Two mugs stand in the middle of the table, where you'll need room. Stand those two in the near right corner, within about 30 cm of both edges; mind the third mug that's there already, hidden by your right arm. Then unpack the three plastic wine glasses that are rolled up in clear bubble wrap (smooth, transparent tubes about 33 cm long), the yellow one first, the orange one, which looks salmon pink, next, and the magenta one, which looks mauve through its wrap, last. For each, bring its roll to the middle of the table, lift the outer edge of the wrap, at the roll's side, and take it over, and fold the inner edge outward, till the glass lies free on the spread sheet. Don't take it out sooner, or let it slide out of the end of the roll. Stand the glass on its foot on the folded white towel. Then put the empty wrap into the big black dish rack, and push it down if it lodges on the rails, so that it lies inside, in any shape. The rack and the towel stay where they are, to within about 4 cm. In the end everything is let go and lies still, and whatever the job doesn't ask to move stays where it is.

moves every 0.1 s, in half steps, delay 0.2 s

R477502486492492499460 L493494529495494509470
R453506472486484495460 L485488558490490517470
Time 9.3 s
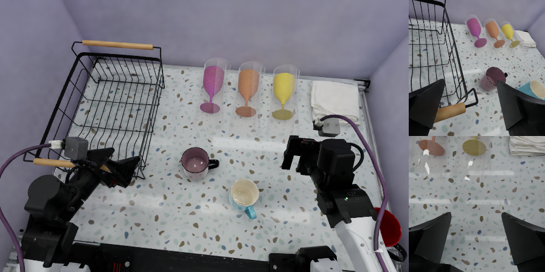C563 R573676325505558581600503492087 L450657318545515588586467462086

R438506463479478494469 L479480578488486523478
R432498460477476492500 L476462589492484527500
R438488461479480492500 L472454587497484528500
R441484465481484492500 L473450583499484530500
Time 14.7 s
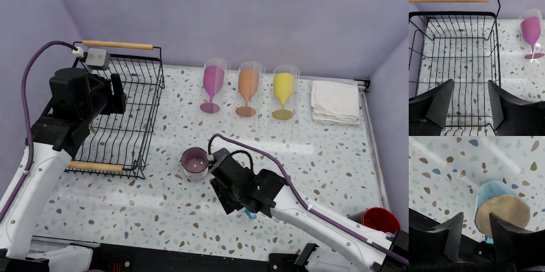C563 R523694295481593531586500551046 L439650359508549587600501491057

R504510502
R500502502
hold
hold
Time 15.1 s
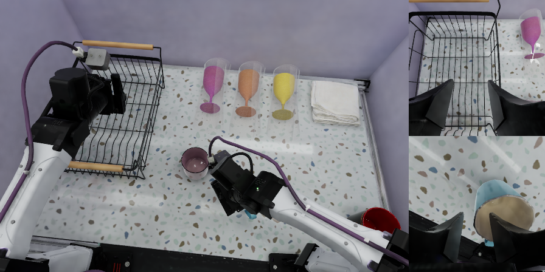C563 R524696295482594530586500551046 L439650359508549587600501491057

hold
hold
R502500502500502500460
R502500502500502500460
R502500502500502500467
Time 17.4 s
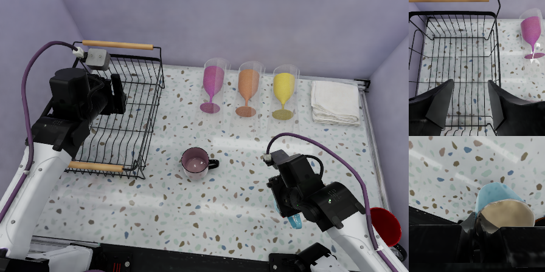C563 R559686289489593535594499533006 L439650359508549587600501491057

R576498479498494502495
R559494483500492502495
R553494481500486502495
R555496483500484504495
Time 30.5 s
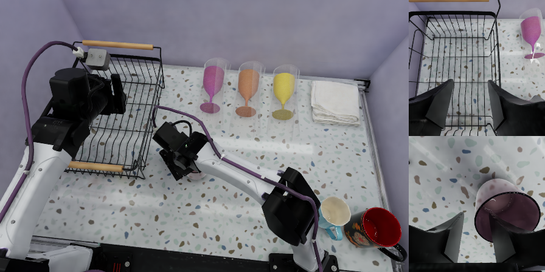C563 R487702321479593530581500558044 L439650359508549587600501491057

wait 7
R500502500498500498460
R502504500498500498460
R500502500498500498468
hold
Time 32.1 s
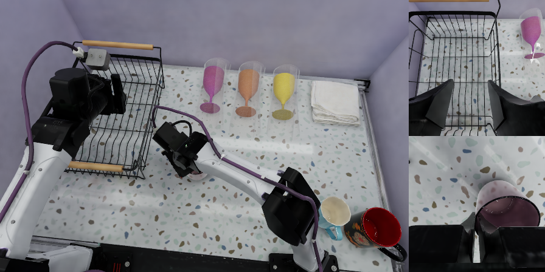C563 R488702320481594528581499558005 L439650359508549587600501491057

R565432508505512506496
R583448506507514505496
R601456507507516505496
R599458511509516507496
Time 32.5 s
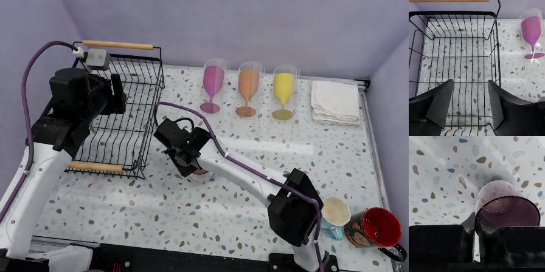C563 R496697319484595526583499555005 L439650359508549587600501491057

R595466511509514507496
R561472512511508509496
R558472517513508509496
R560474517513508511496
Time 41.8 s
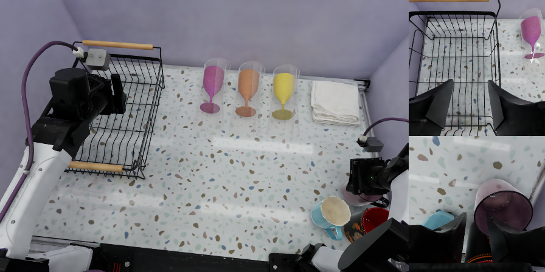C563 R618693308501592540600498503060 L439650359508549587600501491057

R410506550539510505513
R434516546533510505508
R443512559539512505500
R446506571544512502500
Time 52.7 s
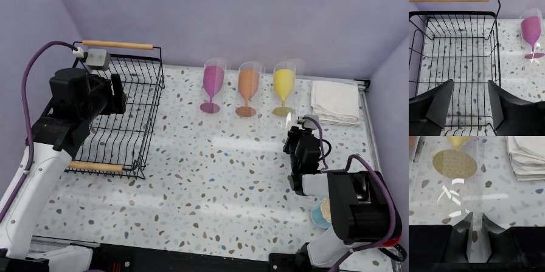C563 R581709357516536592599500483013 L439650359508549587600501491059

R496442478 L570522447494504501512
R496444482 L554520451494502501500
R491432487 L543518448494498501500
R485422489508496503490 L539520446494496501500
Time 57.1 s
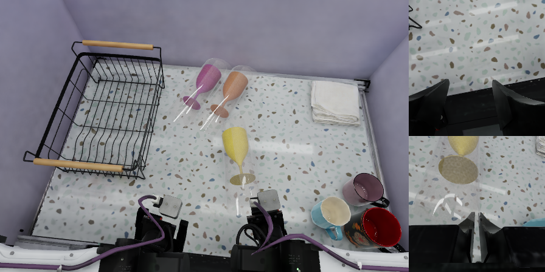C563 R540680287496544590597480513008 L477685276519570569596501472072

R443488469508506545493
R443512471506504544493
R443530475504502544493
R452528484504502542493
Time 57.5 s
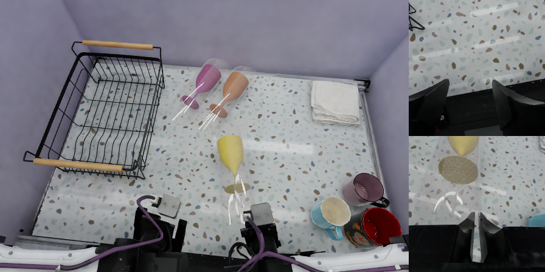C563 R536683281495542590597482514008 L477685276519570569596502472072

R457546488504500540493
R453554490502500542493
R451554492502498540493
R447550493500498540493
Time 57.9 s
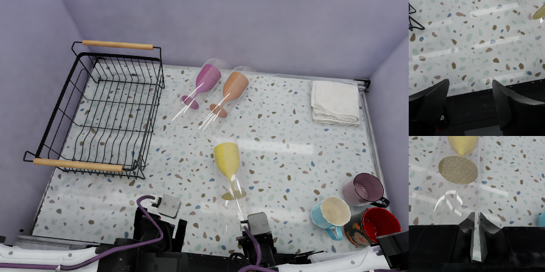C563 R536693279494541591597482515008 L477685276519570569596502472072

R443546489496500543493
R444548485492500541493
R448548483487500537493
R452538480483502538493
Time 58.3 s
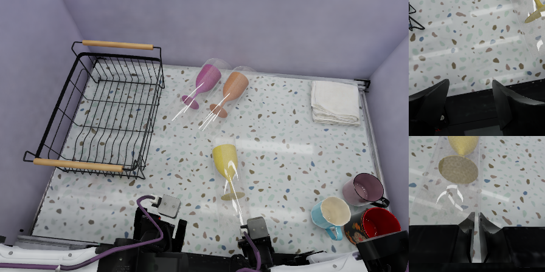C563 R535700281491534593597482517008 L477685276519570569596502472072

R454536478481502536493
R456536478479504532493
R458538478479504530493
R460538476478504528493
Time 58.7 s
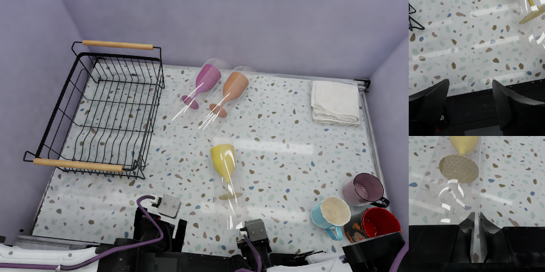C563 R534703282488531594597485517008 L477685276519570569596502472072

R462538475476504528493
R464540475476504528493
R466538475474504528493
R466534475474504528493
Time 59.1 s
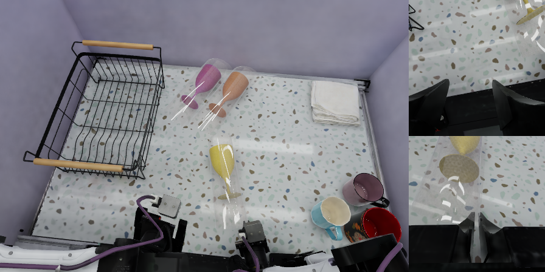C563 R534705282488529595597485517008 L477685276519570569596501472072

R465532473474504526493
R465530473474504526493
R465528473474504526493
R465528473472504527493
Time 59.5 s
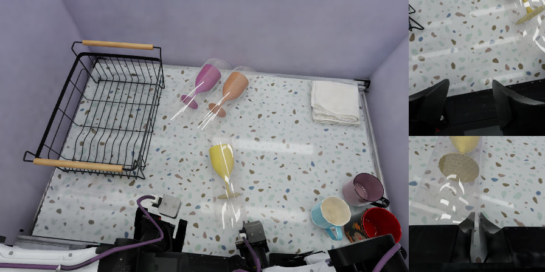C563 R534706282487529595597485518008 L477685276519570569596501472072

R466526475472504527493
R468526475474504524493
R472522476476504520493
R480520482479504514493
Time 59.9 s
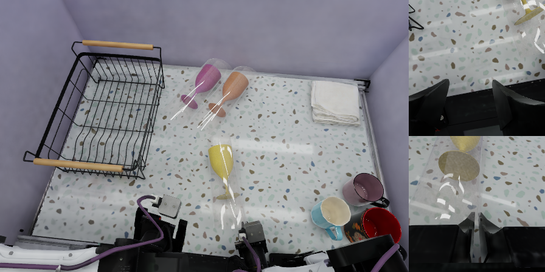C563 R532707281486531594598491518008 L477685276519570569596501472072

R486516483483502510493
R491514487487502507493
R495510490490502503493
R497508492492502501493
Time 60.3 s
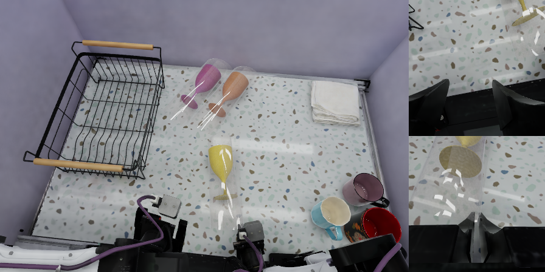C563 R530708280485535592598498517008 L477685276519570569596501472072

R497508494494502501493
R497512494494502501540
R497516494494502501540
R499512492498500500537
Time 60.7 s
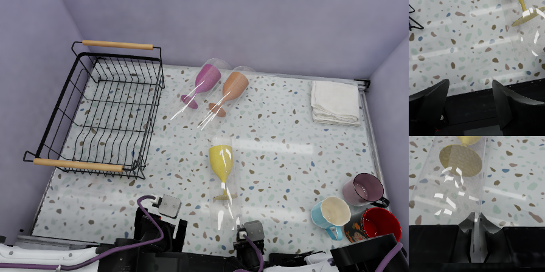C563 R530710279485538591599499517013 L477685276519570569596501472072

R500492504514498499506
R503468486510504497500
R507454461495512494500
R507452465494512497500
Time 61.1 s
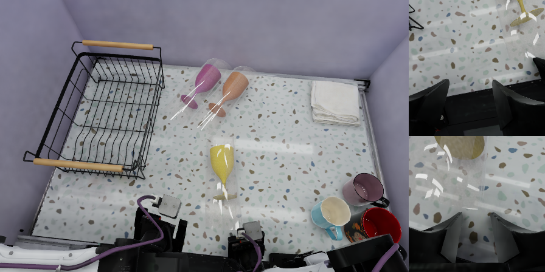C563 R529714273485549586599501516050 L477685276519570569596501472072

R515426491497510494500
R528404524505506489500
R521378534505500489500
R512392539511496491500
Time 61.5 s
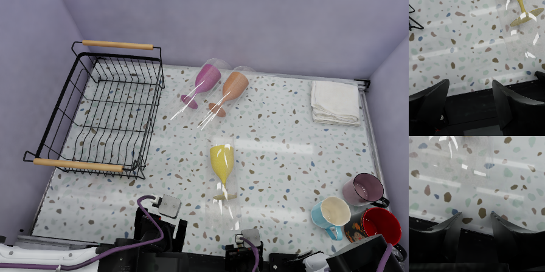C563 R528708264489563577599505510050 L477685276519570569596501472072

R521398556514494483500
R530404570516494476500
R529400576516496478500
R524400592519496484500
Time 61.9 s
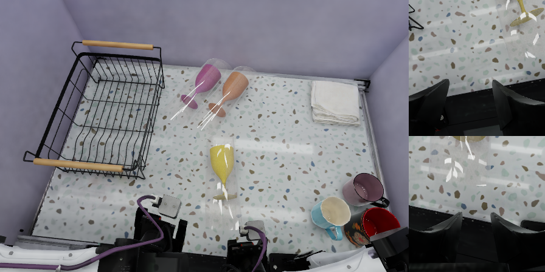C563 R528699265489570571599507508050 L477685276519570569596501472072

R532414606522496482500
R537426619524498478500
R529440598526496482500
R525440594525494484506 L530502497500498500500
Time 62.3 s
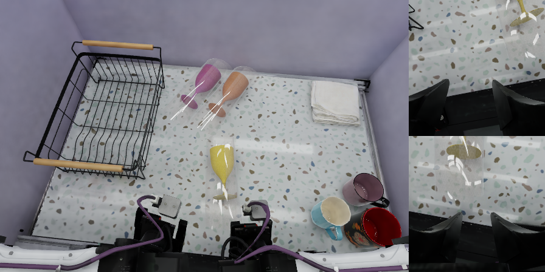C563 R530689274492574567600506505050 L477685276519570569596501472072

R529442598523496486506 L560506495500496500500
R538438613521500486505 L588508492500494500500
R533442597523502488500 L570504494499494494500
R542448589523498486500 L572498493499494490500
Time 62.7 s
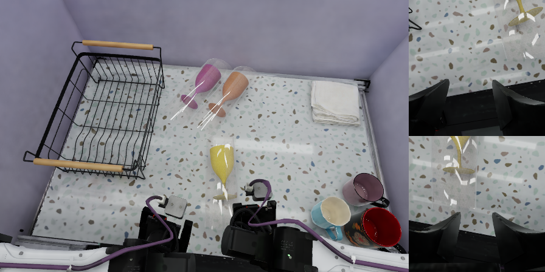C563 R534684286493576565600505505055 L485687276516571569596506472072

R554456587519498486500 L574496493501492490500
R573458600517502486500 L594498491501492492500
R566462584517504486500 L570502494501494494500
R565470576514498483500 L566502494501494494500
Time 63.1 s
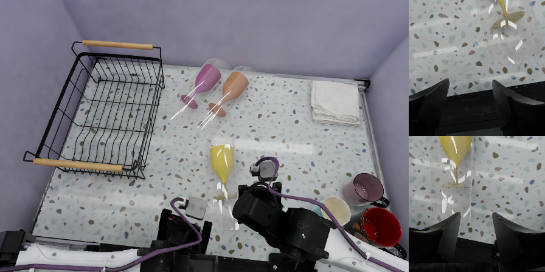C563 R539681295491576564600507505056 L496688274515571569597504474072

R567474574512496481500 L566498496501492494500
R584472589510502483500 L586498494501492494500
R575472577512504483500 L562504494502492498500
R571470574512500483500 L554506495504492500500
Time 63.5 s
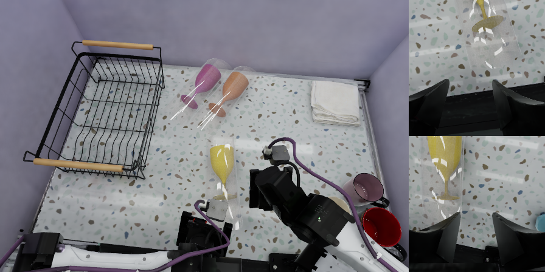C563 R545681302490578562599507507056 L507688274516571568597501476072

R571468578510500483500 L554502495504492500500
R586468589509502483500 L572502493504492500500
R580468579510506481500 L552504495504494502500
R577472575508502481500 L532514499504488504500
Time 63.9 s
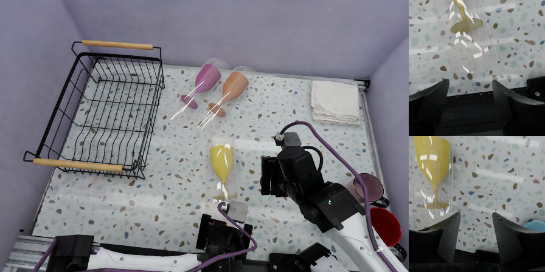C563 R554679311488580559599509508056 L521690272515571568598500479072

R581472575508502479500 L518520500504484504500
R594472584506504479500 L524526500504478502500
R589474572506508479500 L516524501506482503500
R585476569506504479500 L500534502506476503500
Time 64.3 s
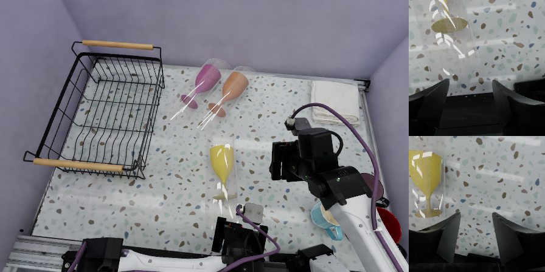C563 R560678318487581558599509509056 L526693272511572569599500484072

R589476568504504480500 L488540503506472503500
R599476575502506478500 L484544505506468501500
R594482562500508478500 L485538507508472503500
R585486548498506476500 L483520508508482503500
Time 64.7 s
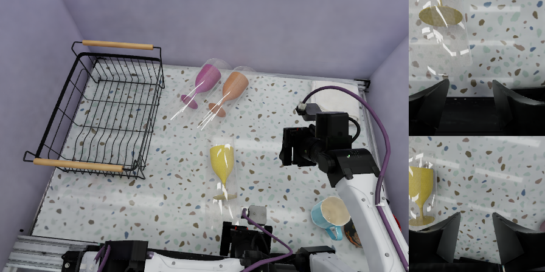C563 R568676328486581557599510510056 L529700271504572569600500495072

R578490535498506478500 L487500507508488501500
R577490533498508478500 L489488507508494499500
R577494529496510478500 L489486507506496501500
R570494522494510476500 L489488507506498501500
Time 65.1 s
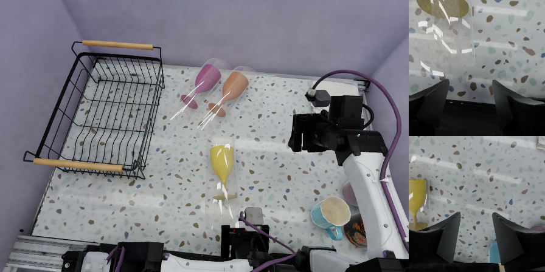C563 R574675335485581556599510512056 L528704271499572569600500502072

R566494518496510476500 L489488507506498503500
R564494514496510478500 L490488505506498501500
R565496510496512478500 L492490505
R565496512494512478500 L496492502
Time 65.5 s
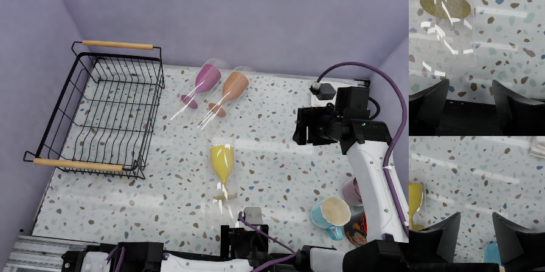C563 R576674338485582556599509513056 L527704271497571570600501503072

R565496512494512478500 L498494500
R561498508494512478500 L500496498
R556498503496512478500 L500496498
R552500497496512478500
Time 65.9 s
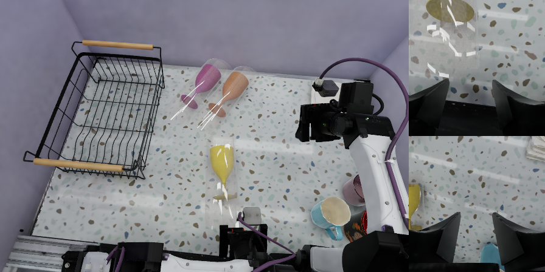C563 R578674340485582555599509514056 L526703272497570571600501503072

R550498497496512478500
R552498497496512478500
R552498497496514478500
R550498499498514478500
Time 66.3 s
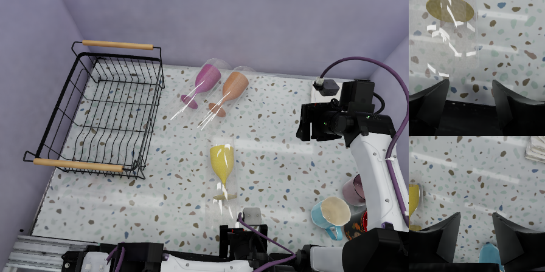C563 R579674340485582554599509514056 L527703272497570571600501503072

R542502498496512480500
R534504497497510484500
R526504498497508488500
R518502498499506492500
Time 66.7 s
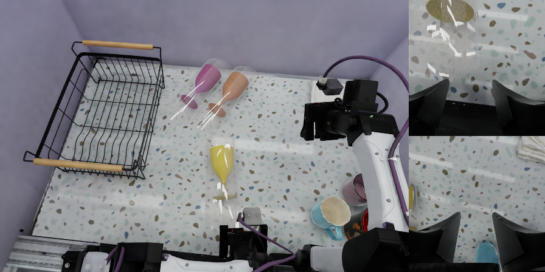C563 R582674340490583554599504511056 L527703272497570571600501503072

R510500499499504494500
L500504500
L500504500
L500504500
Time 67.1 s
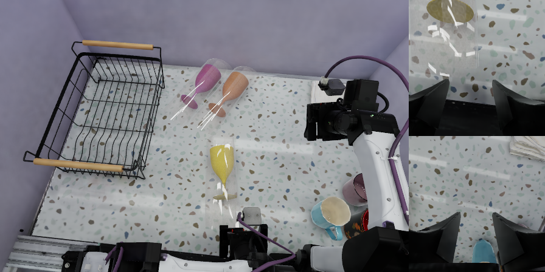C563 R585674340495584554600500508056 L527702272498570571600500503072

R494500503 L500504500
R496500502 L500504500
R496500500 L500504500
R496500500 L500504500
L500504500
L500504500
hold
L500504500
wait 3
L495504507500502502500
L491506513
L490504517500504502500
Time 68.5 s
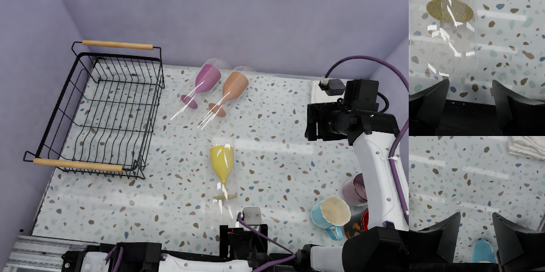C563 R585674340496584554600500508056 L527703272498570571600500503072

L492496519
L496486522499504494500
L498482522499504494500
L500482518499504494500
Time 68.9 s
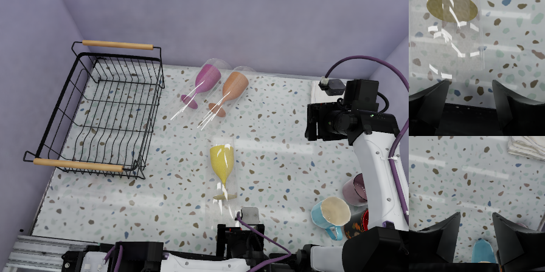C563 R585674340496584554600500508056 L524706273497570571600504501072

L505484512501504494500
L505488508
L505488506
L505486506
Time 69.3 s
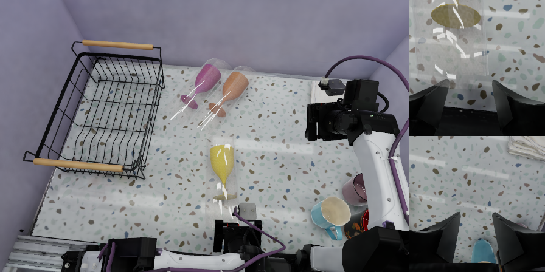C563 R585674340496584554600500508056 L523705275498570571600504499072

L503484506
L503484506
L503488506
L500496504
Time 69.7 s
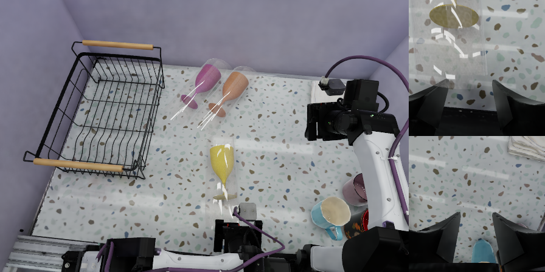C563 R585674340495584554600500508056 L524704275500570571600502499072

L498502504
hold
hold
L500502504500500502460
L503500508500500502460
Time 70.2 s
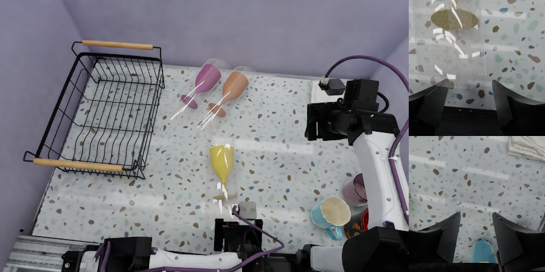C563 R585674340495584554600500508056 L524703275500570571600501499072

L503502506500500502460
L502500504500500500466
L508486497501500486471
L512470495501500470486
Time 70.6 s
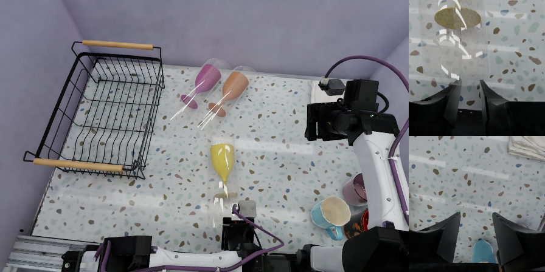C563 R585674340495584554600500508056 L523703276500570571600502499015

L511456493502500456500
L515442491501500446500
L517442490501500440500
L515450493502498438500
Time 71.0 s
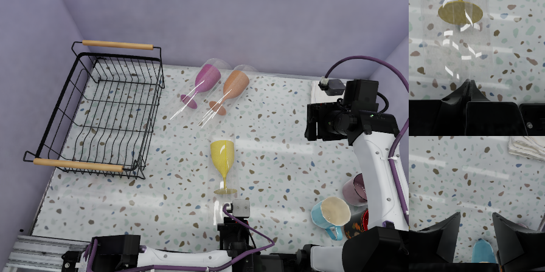C563 R585674340495584554600500508056 L521698277510569572599486499001

L509458491502500438500
L509458491502500438500
L507460489502500436500
L507458489502500434500
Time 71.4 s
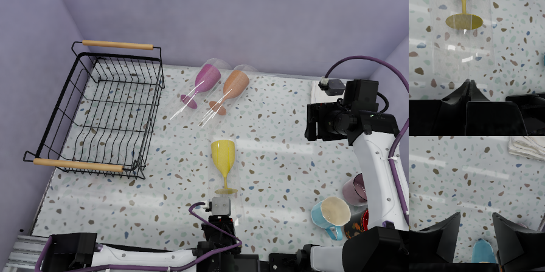C563 R585674340495584554600500508056 L517694277526564572593463499001

L503464488502500434500
L501468488502500432500
L499470488502500432500
L495472488500500432500
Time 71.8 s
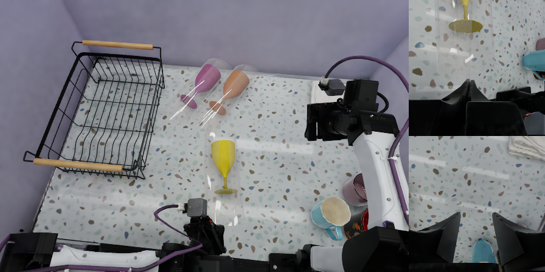C563 R585674340495584554600500508056 L512692277539555573582443498001

L507470489499500446500
L509468489499500448500
L511468489499502450500
L501480488500502454500
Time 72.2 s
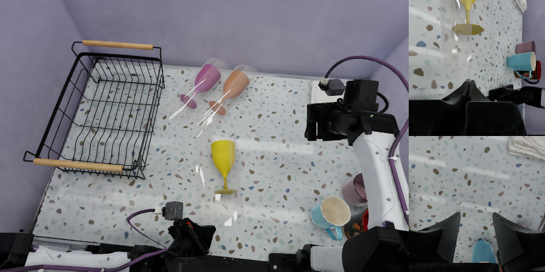C563 R585674340495584554600500508056 L508691276550544574567426498001

L505478489499502464500
L513472489499504466500
L511472489499504468500
L503480488499504470500
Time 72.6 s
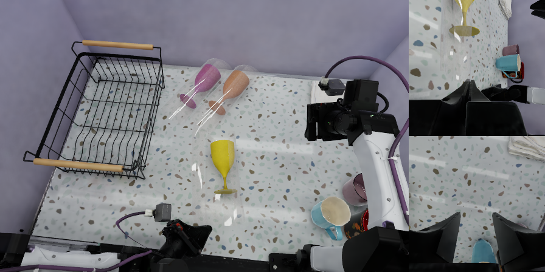C563 R585674340495584554600500508056 L505691276556536575555417498001

L499484488499504472500
L501482488501504470500
L505482488500504476500
L509480489500504480500
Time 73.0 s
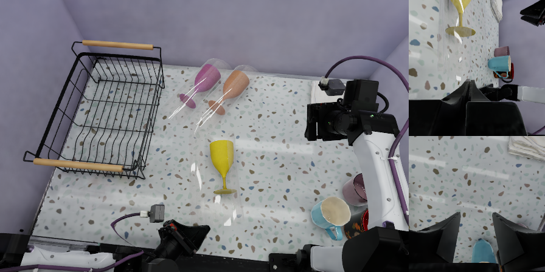C563 R585674340495584554600500508056 L503691276559530575547412498001

L515478489501504486500
L515482489499506490500
L513488489499506494500
L511492489499506494500
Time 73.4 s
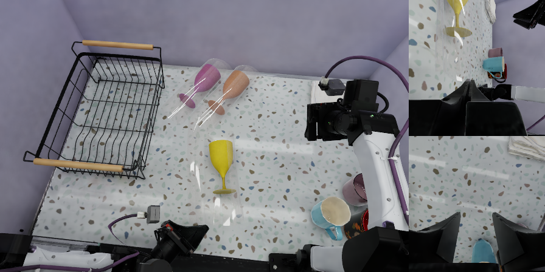C563 R585674340495584554600500508056 L503690276560526575541409498001

L511494489500506496500
L509496489
L507504491
L505506493
